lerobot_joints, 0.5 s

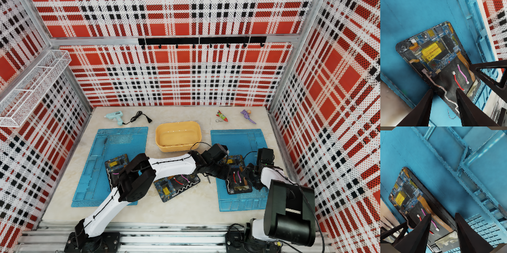R joints -14 80 31 -21 -9 30, 269 -341 24, 38 7 -92, -61 -73 -31, 43. L joints -60 141 109 -21 10 -36, 288 -235 26, 15 -59 -79, -49 -74 46, 42. Camera -135 -86 873, 65 2 -76, 1 -100 -2
{"right_j1.pos": -13.6, "right_j2.pos": 79.6, "right_j3.pos": 31.4, "right_j4.pos": -20.8, "right_j5.pos": -9.0, "right_j6.pos": 29.8, "right_grip.pos": 49, "left_j1.pos": -59.6, "left_j2.pos": 141.1, "left_j3.pos": 109.3, "left_j4.pos": -21.2, "left_j5.pos": 9.8, "left_j6.pos": -35.8, "left_grip.pos": 48}

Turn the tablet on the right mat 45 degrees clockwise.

{"right_j1.pos": -11.6, "right_j2.pos": 77.0, "right_j3.pos": 28.1, "right_j4.pos": -24.6, "right_j5.pos": -12.0, "right_j6.pos": 31.9, "right_grip.pos": 49, "left_j1.pos": -57.7, "left_j2.pos": 141.9, "left_j3.pos": 109.2, "left_j4.pos": -18.8, "left_j5.pos": 8.2, "left_j6.pos": -35.7, "left_grip.pos": 49}
